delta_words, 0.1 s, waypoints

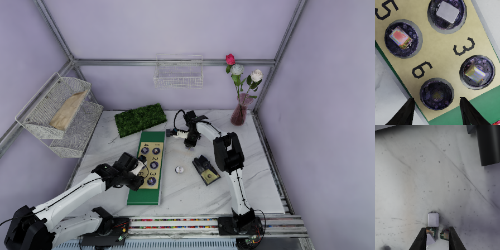R 6 856 557, -26 96 9, 25 -3 97, 27. L -248 817 317, 17 94 28, 86 0 -51, 57. Camera 897, 0 77 63, 100 0 0

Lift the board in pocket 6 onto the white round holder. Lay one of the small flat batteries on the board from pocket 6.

R left 2 down 9 near 6 tipnear 2 tipleft 1 close 1 L right 0 tipaway 0 open 1
